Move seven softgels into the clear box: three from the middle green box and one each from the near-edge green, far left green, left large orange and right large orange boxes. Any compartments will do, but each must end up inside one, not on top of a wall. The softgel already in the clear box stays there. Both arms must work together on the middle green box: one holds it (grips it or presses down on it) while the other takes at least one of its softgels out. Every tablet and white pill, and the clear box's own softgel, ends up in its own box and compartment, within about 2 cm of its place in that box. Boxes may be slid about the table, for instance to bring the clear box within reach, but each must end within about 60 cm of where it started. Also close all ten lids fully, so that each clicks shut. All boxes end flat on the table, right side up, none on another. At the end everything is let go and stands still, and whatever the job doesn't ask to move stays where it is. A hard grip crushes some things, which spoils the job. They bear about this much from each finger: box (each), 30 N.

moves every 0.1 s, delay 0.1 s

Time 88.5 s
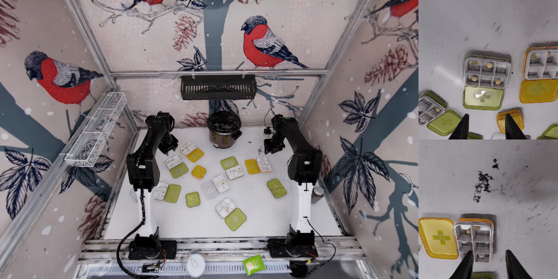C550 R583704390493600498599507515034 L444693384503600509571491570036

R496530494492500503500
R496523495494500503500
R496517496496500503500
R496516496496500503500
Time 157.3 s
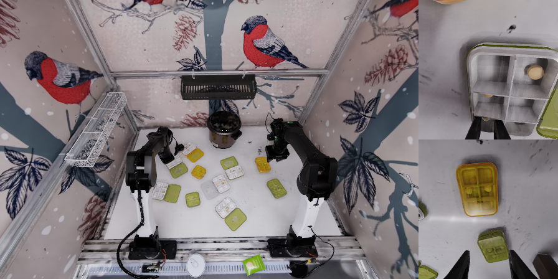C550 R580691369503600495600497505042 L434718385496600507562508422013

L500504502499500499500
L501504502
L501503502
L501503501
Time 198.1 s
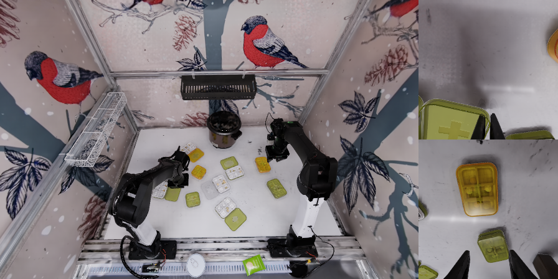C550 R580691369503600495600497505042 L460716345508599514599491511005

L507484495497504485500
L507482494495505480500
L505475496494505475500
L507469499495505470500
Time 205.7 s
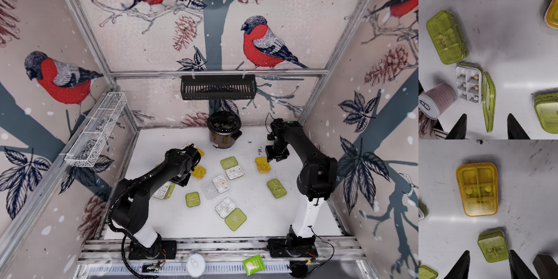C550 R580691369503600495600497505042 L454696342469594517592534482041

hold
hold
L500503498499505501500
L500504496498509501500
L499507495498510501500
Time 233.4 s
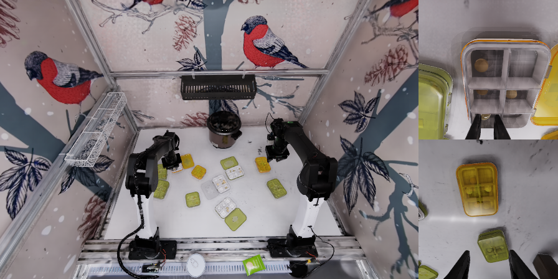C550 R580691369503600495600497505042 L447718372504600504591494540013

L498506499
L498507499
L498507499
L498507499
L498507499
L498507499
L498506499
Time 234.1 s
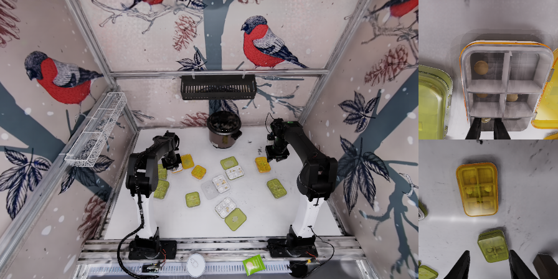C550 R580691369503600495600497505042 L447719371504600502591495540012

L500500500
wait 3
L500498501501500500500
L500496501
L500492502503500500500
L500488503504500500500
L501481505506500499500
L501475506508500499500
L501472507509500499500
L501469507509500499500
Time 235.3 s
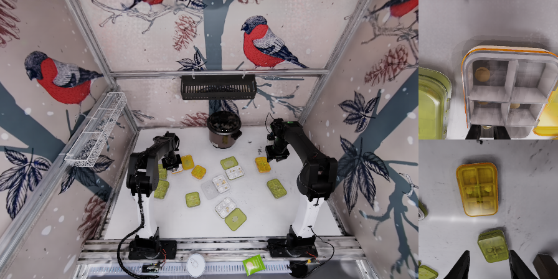C550 R580691369503600495600497505042 L447719371504600502591495540012

L501470507509500499500
L501473506508500499500
L501476505507500499500
L500478505507500499500
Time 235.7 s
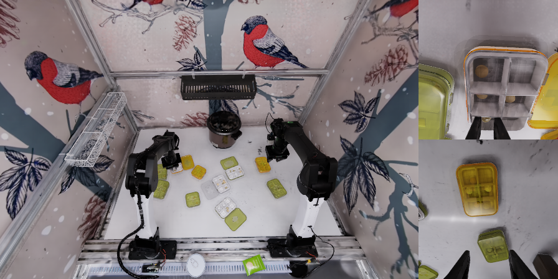C550 R580691369503600495600497505042 L447717372505600504591494540012

L500478505507500499500
L500480504506500499500
L500487503504500500500
L500496501
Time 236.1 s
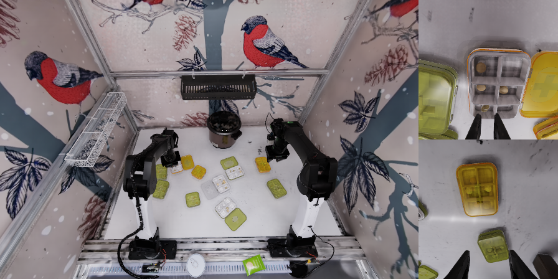C550 R580691369503600495600497505042 L447711373505599510591491540012

hold
L500503500
L500502500
L500502500
L500502500
L501502500
L501502500
L500502500
L500502500
L500502499
L501500497497501499500
L502498494495503498500
L502497492494503498500
L501496493493503498500
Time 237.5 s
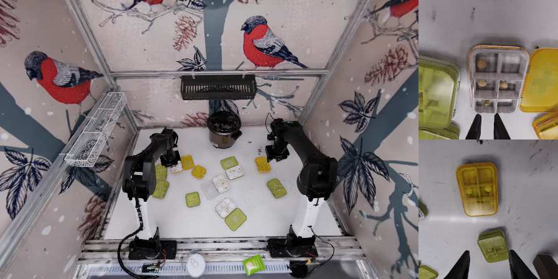C550 R580691369503600495600497505042 L447710372505600508592492539012

L500502495493502498500
L499509497493500499500
L499512497494500499500
L499510498496500499500
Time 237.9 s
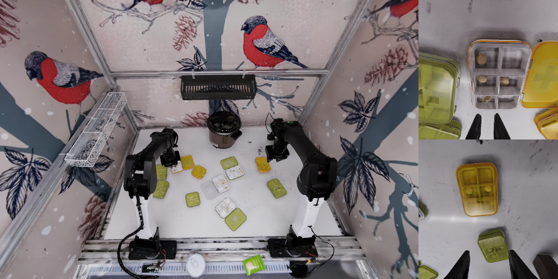C550 R580691369503600495600497505042 L447712371506600502592494538012

L499505500
hold
hold
hold
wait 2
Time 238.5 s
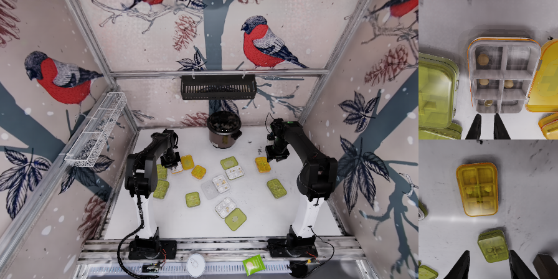C550 R580691369503600495600497505042 L446713370506600500592494538012

hold
hold
hold
hold
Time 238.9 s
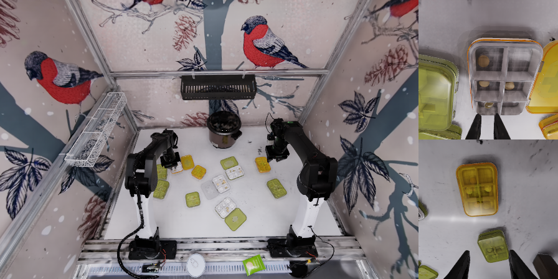C550 R580691369503600495600497505042 L446713371507600500592494538012

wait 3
L500501499
L501502500499500500500
L501505500498499500500
L501508500
L501509499497499500500
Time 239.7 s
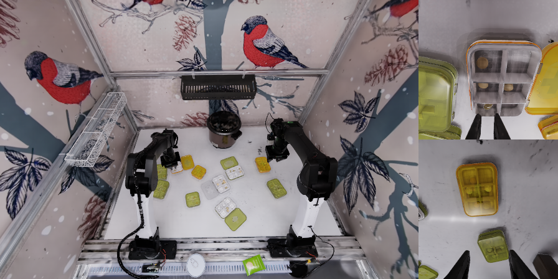C550 R580691369503600495600497505042 L446714371507600499592494538012

L501509499497499500500
L501508500
L501506499
L500503499
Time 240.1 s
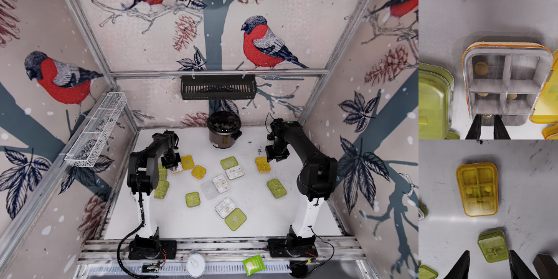C550 R580691369503600495600497505042 L446717371507600496592495538012

hold
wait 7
L502502500
L504503500499499501500
L504505499
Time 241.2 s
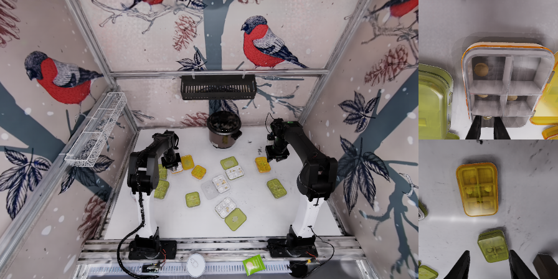C550 R580691369503600495600497505042 L447717371507600497592495539012

L504506499
L502507499498500501500
L501507500
L501507499
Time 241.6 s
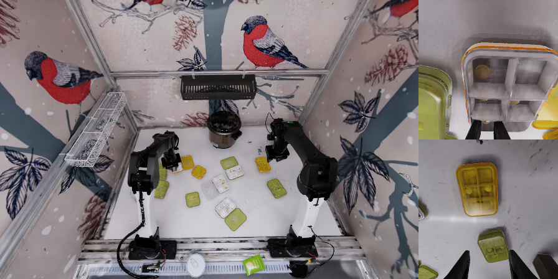C550 R580691369503600495600497505042 L446719371507600495592496540012

L502505500499500500500
L502503500
L502503500
L502503500
L503503500
L502503500
L501503500
L501503500
L501503500
L501503500
L501503500
L501503500
L501503500
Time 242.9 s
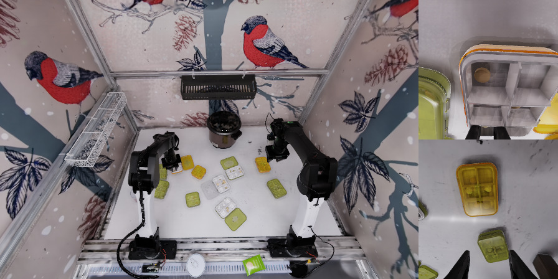C550 R580691369503600495600497505042 L446719371507600494591496541012

L501503500
L501503500
L501503500499501500494
L501503500499501500494
L500503500
L500503500
L500503500
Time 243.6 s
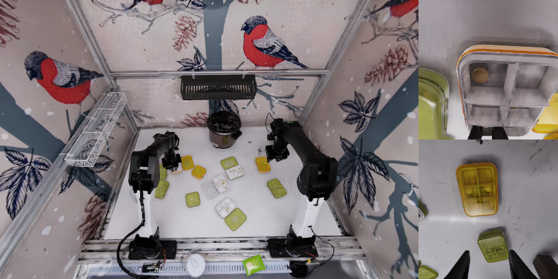C550 R580691369503600495600497505042 L447719371507600494591496541009

L500500501501501500500
L500497501
L501488503504501500500
L501480505507501500500
L501469507509500499500
L501459509512499499500
L507456507511497500500
L512455504510495500500
L531462495508493500500
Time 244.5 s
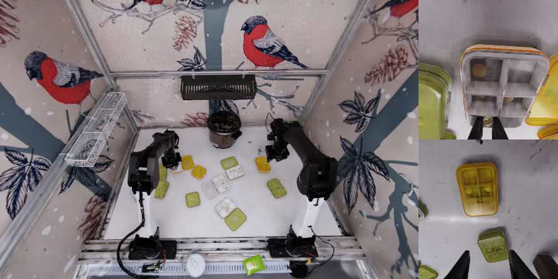C550 R580691369503600495600497505042 L448715372507600498590494542009

L545468488506490500500
L566472479505488501500
L579475472505486501500
L586477470505487501500
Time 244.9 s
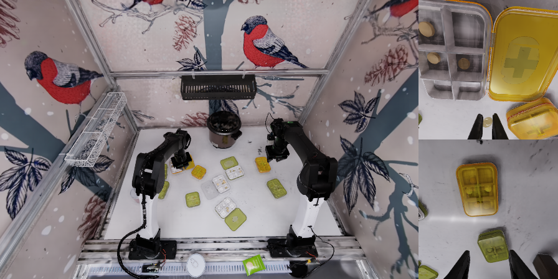C550 R580691369503600495600497505042 L469713367506600500588494547009

L586477470505487500500
L574477477506489500500
L564478484505491500500
L542490489503493501500
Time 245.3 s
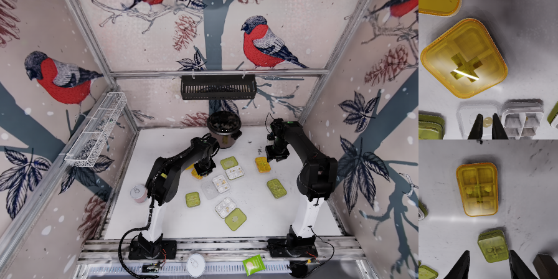C550 R580691369503600495600497505042 L500709357508600504586491550009

L525500490501496503500
L506504494500497503500
L500503500502498502500
L497496504503499501500
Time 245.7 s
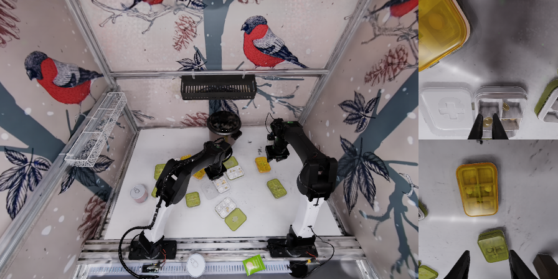C550 R580691369503600495600497505042 L507714353506600501585494552009

L496492504504500500500
L495492502503500501500
L495492502
L495491502
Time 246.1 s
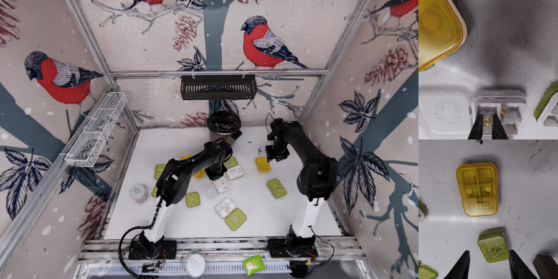C550 R580691369503600495600497505042 L507714354506600502585493553009

L495491502
L495491501
L496491501
L497491500
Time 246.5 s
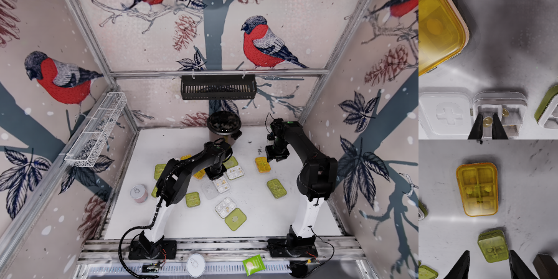C550 R580691369503600495600497505042 L506715354505600503585494552009

L498491500
L499491500
L499492500
L500496499
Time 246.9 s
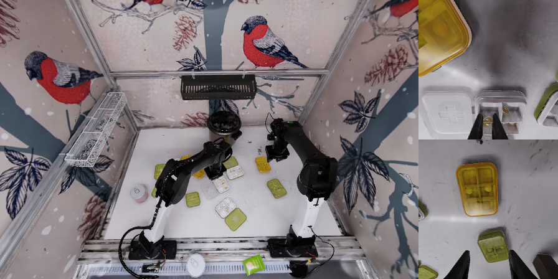C550 R580691369503600495600497505042 L506713354505600505585493552009

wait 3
L500502500
L500503500
L501506501499500501500
L501508501
L501510501
L501513501498500502500
L501514501
L501515501498500502500
L501515501498500502506
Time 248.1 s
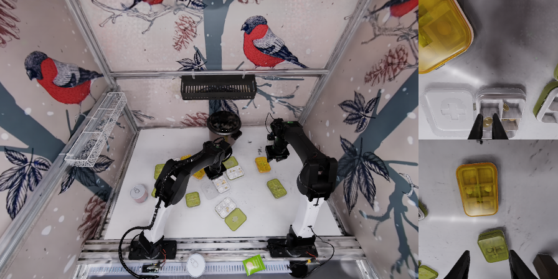C550 R580691369503600495600497505042 L506712354505600505585493552009

L501515502498500502506
L501515502498500502505
L501514502
L501511502
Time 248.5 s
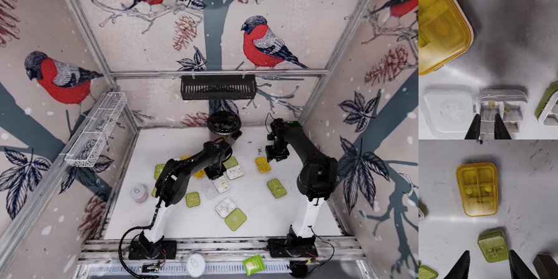C550 R580691369503600495600497505042 L506715354504600503585495553014

L502505502
L502499503
L501500502
hold
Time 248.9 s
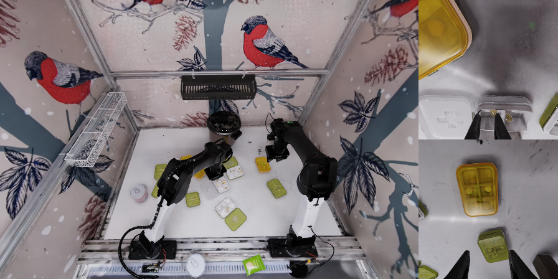C550 R580691369503600495600497505042 L506716354503600503585496553014

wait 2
L501496501501500499500
L502491502502500498500
L503480503504500497500
L503470504505500495500
L499467508506501496500
L494465511506502497500
L481469522506503500507
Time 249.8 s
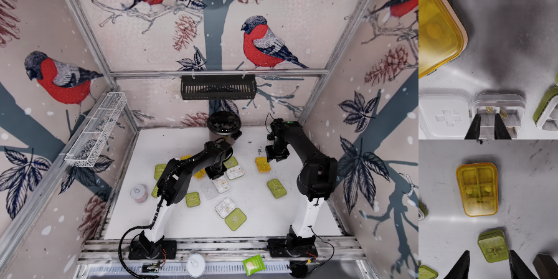C550 R580691369503600495600497505042 L507713356505600506585493552014

L467475532506502502507
L448481547507501504500
L437487556507500506500
L434492560507500507500
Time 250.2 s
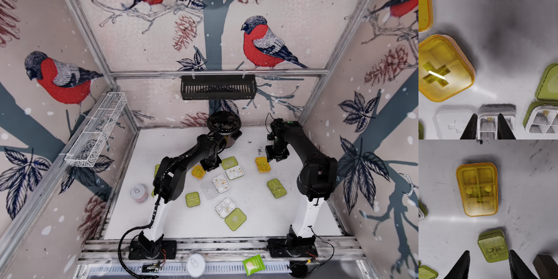C550 R580691369503600495600497505042 L495707370504599513584490553020

L435497560506500508500
L446503549504500507500
L455503539502500506500
L470508524501500504500
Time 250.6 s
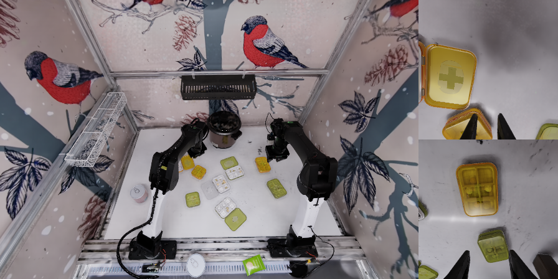C550 R580691369503600495600497505042 L476707390498598521582490556020

L480513515
L490517505
L495518504500501500500
L498513502
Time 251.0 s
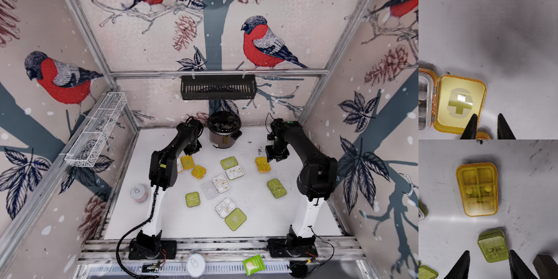C550 R580691369503600495600497505042 L472711394496598521582491556020

L498510501
L498505501
L498505500
L498505499
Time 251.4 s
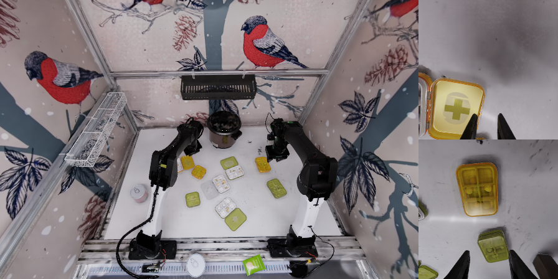C550 R580691369503600495600497505042 L472712394496598522582491556020

L497505498
L498504498
L498502499
hold
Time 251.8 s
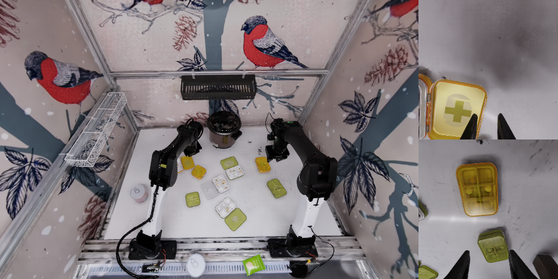C550 R580691369503600495600497505042 L471713394496598521582492556020

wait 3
L500502500
L499504501499499500500
L497511502498498500500
L496516504497497501500
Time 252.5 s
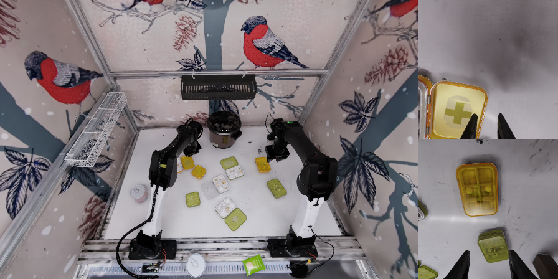C550 R580691369503600495600497505042 L471714394496598521582492556020

L496518505497497501500
L498515505498498500500
L499509502
L500506503500498500500
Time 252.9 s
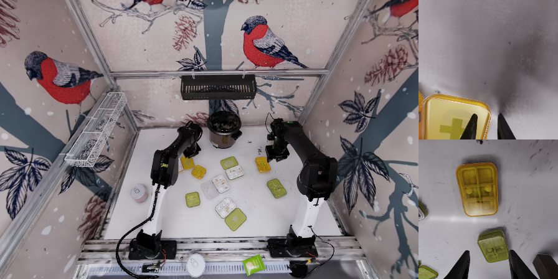C550 R580691369503600495600497505042 L470719395495598518582494557020

L500506503
L500506503
L500505503
L500505503
L500505502
L499506500
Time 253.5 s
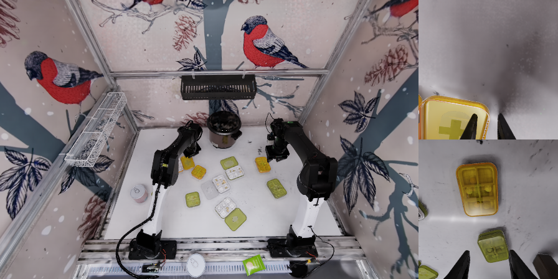C550 R580691369503600495600497505042 L470719395495598518581494558020

L499505499
L499505499
L499505499
L499505498
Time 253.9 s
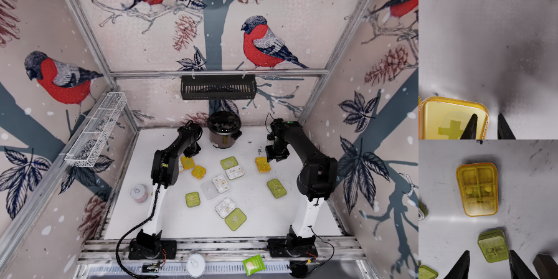C550 R580691369503600495600497505042 L470720396495598518581493558020

L499505498
L499505498
L499504498
L499505498
L499504498498500501486
L499504498498500501486
L501504499499501500493
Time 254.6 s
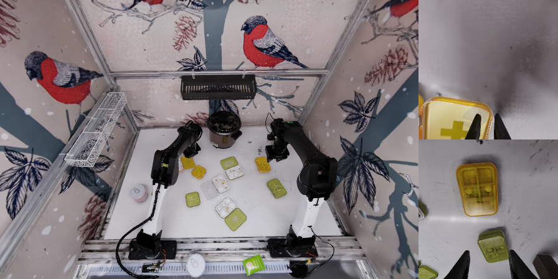C550 R580691369503600495600497505042 L470720396494598519581494559003

L502504497
L501504496
L501503496
L502497498499501499500
L503491499501501499500
L504485500502501498500
L506479501503501497500
L507478500503502494500
L509476499503502491500
L510471498504502485500
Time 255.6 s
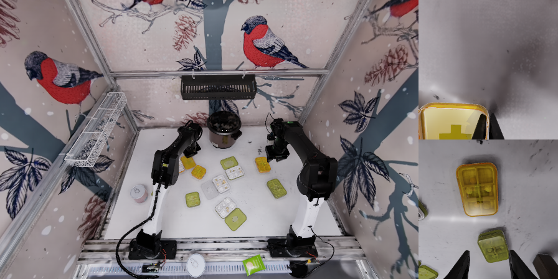C550 R580691369503600495600497505042 L470720396494598519581493559003

L511466497505503480500
L511461496506503476500
L511456497508504475500
L511452499510503474500
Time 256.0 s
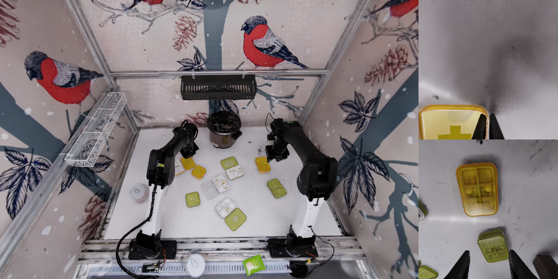C550 R580691369503600495600497505042 L469719394510598519577480560004

L510449502513503473500
L510448504515503473500
L510447506516503473500
L510447507517503474500
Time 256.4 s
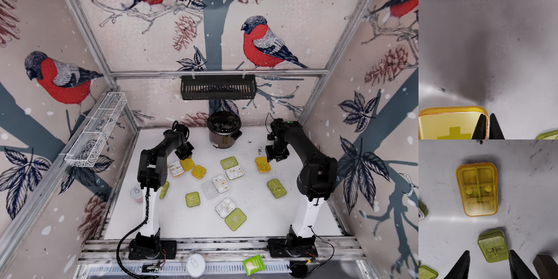C550 R580691369503600495600497505042 L468716392532592523569461561004

L509448507518503474500
L508448506518503474500
L506448505518503474500
L505450504517503475500
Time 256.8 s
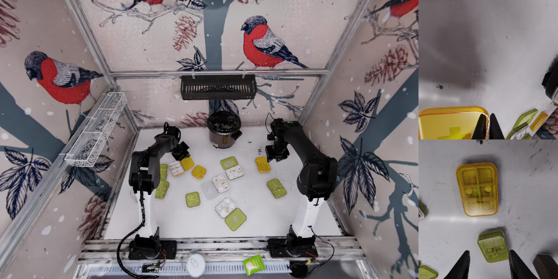C550 R580691369503600495600497505042 L467712392551580531557442558004

L503452503516502475500
L502455503516502476500
L500458502516501476500
L498462502515501480500
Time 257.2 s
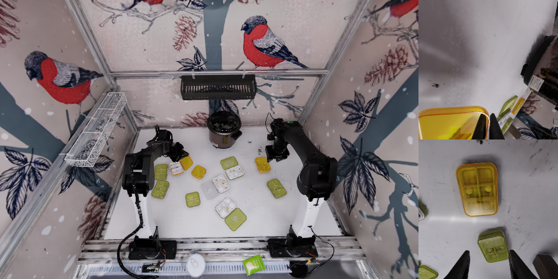C550 R580691369503600495600497505042 L465709392567564538541426553004

L497465502515501483500
L497470504514500489500
L497473505513500494500
L499477506511500498500
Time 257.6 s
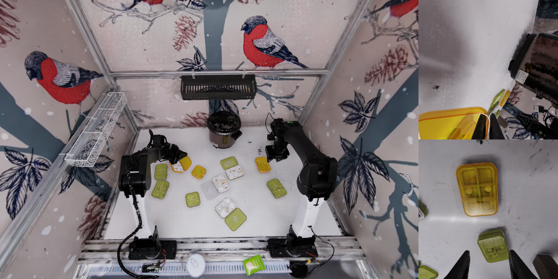C550 R580691369503600495600497505042 L463709392574551543529418549004

L499479505509500500500
L499480505508501501500
L499479504508501501500
L499479504508501501500
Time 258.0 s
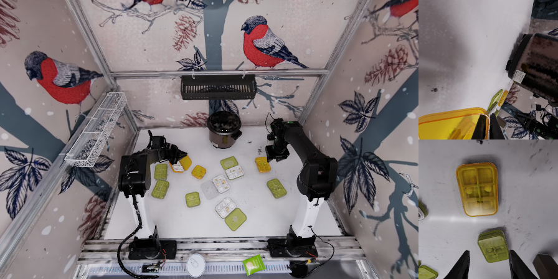C550 R580691369503600495600497505042 L463709392575550544528417548004

L499479504508501501500
L499479504508501501500
L499479504508501501500
L499480504507501501500
L500480504507501501500
L500481504506501501500
L501483503505501501500
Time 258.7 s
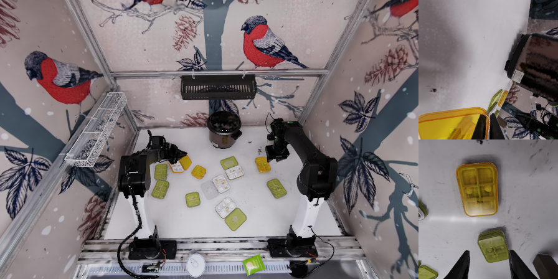C550 R580691369503600495600497505042 L463707392574549545529415545004

L501489502503500500500
L501496501
hold
hold
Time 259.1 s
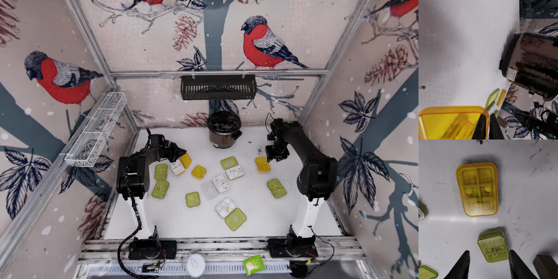C550 R580691369503600495600497505042 L463704393574548547529414542003

hold
L501500500500500500510
L501500500500500500510
L501501500500500500507
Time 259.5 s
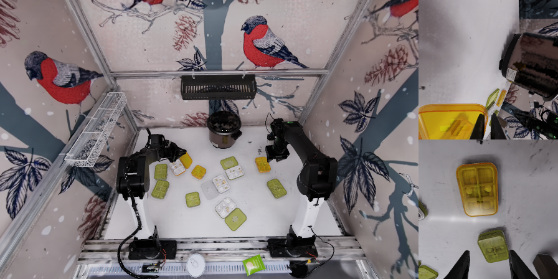C550 R580691369503600495600497505042 L463704393574548547529414542012

hold
hold
hold
L498498498499499500530
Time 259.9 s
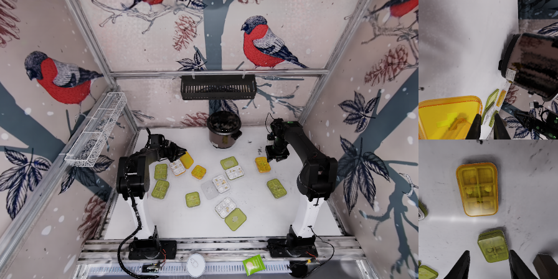C550 R580691369503600495600497505042 L463704393574548547529414541013

L494494496499498500530
L488489493500497501516
L482483491501495503500
L481488493501495509500
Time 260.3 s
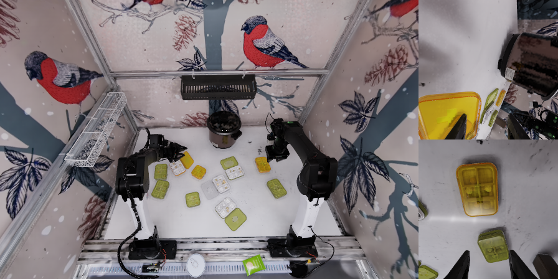C550 R580691369503600495600497505042 L461701392573548549529414541042

L484495496501495515500
L489504497499497524500
L491509496497498532500
L496506496496500539500
